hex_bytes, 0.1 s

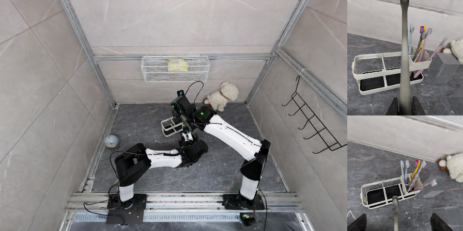R 47 559 510, -8 58 81, 97 -14 19, 74. L 67 698 460, -12 23 97, 98 -15 15, 13. Camera 877, 0 76 65, 100 1 0

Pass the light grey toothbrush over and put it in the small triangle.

7E880385F7ED7F080434D8008008008087FA803FFF
